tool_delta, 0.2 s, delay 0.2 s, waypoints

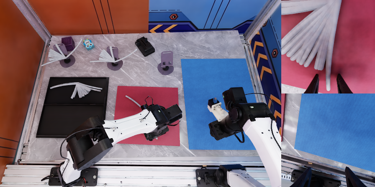R 299 753 156, 0 100 0, 94 1 34, 58. L 41 845 170, 1 100 0, 92 0 40, 31. Camera 863, -2 92 40, 100 2 0

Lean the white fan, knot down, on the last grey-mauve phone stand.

R501500500500501501501 L500500500500500498469
